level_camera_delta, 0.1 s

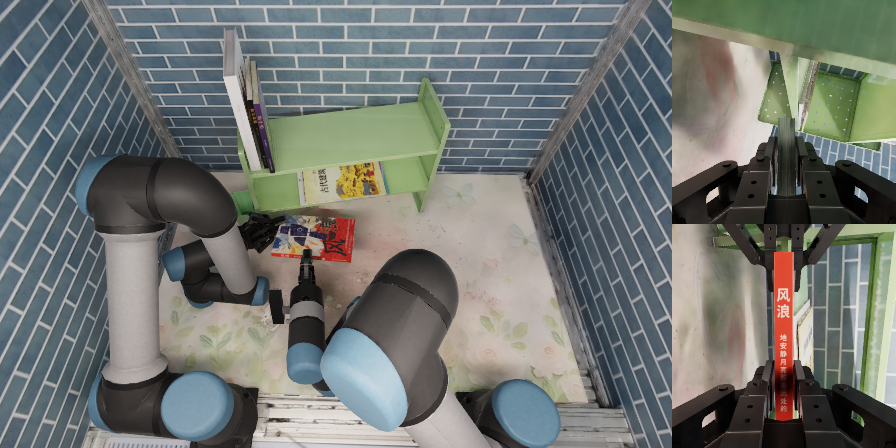R -84 839 456, -5 26 97, 2 -97 26, 13. L -166 869 579, 84 16 52, 2 -96 26, 13. Camera 1000, -1 83 55, 100 2 0

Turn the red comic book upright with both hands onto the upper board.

R503487501501500507487 L503480501502501507487
